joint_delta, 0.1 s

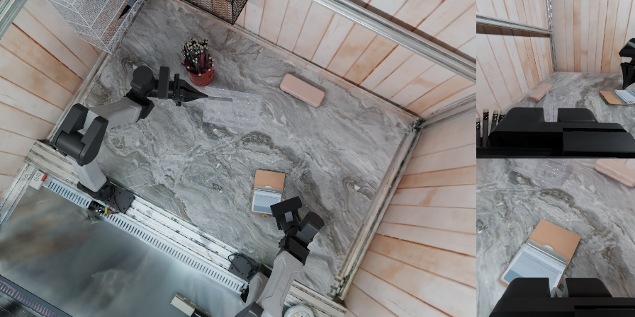R joints -10 67 24 -17 -36 -47, 238 -268 24, 50 52 -69, 73 -68 2, 0. L joints -3 113 53 55 64 10, 442 135 129, 39 -92 -3, -92 -38 -11, 0. Camera 188 -124 1182, 12 6 -99, 47 -88 0

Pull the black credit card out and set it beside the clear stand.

R502502498482509504500 L500530480530496494500
